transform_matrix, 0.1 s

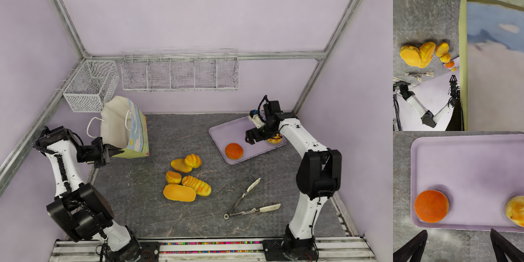R 459 -237 128, 36 20 -91, 38 -92 -5, 90. L 304 352 254, 46 -65 -60, 88 23 42, 2. Camera -121 57 881, 64 -1 -77, -2 -100 0
right matrix: 0.850 0.381 0.364 0.459 0.327 -0.923 0.203 -0.237 0.413 -0.054 -0.909 0.128; gripper: 0.090
left matrix: 0.135 0.877 0.461 0.304 0.719 0.233 -0.655 0.352 -0.682 0.420 -0.599 0.254; gripper: 0.002

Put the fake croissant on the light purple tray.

right matrix: 0.758 0.528 0.383 0.446 0.433 -0.847 0.309 -0.192 0.488 -0.068 -0.870 0.128; gripper: 0.092
left matrix: 0.135 0.877 0.462 0.304 0.719 0.234 -0.654 0.352 -0.681 0.421 -0.599 0.254; gripper: 0.000
